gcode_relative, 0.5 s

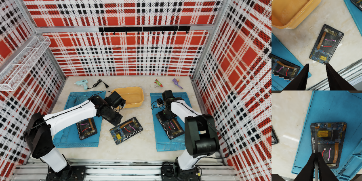R 304 -254 63, 16 6 -98, 39 -92 1, 7. L 262 50 131, 20 -15 -97, -57 -82 0, 43. Camera -135 -86 873, 65 2 -76, 1 -100 -2

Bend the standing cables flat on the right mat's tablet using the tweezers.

T1 G91 G1 X-12.4 Y20.8 Z12.3 A-0.3 B2.8 C-0.1 S0.0
T2 G91 G1 X0.0 Y0.0 Z0.0 A0.0 B0.0 C0.0 S42.5
